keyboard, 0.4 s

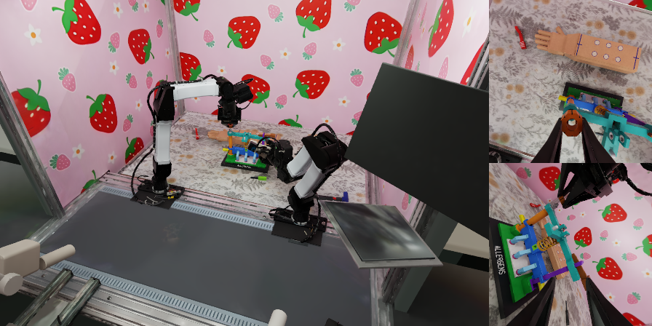R 89 703 1139, -34 3 94, 46 -87 19, 45. L -63 665 1251, 1 88 48, 100 0 -2, 26. Camera 872, 0 58 82, 100 0 0

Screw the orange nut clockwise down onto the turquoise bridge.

R> a14 f11 w13 i3 e2 l14 L> x26
